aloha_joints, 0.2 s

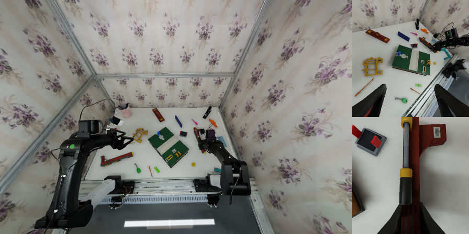R joints -2 75 35 -23 -8 -10, 288 -285 47, 47 14 -87, 19 -98 -6, 24. L joints 1 55 79 -73 41 17, 201 196 331, 50 -64 -59, -61 -74 28, 84. Camera -128 -71 883, 65 -1 -76, -2 -100 0
[0.013, 0.966, 1.370, -1.275, 0.709, 0.288, 1.00, -0.031, 1.305, 0.604, -0.393, -0.145, -0.168, 0.28]

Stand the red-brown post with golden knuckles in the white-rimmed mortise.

[0.013, 0.966, 1.370, -1.275, 0.709, 0.288, 1.00, -0.033, 1.280, 0.631, -0.427, -0.143, -0.177, 0.00]
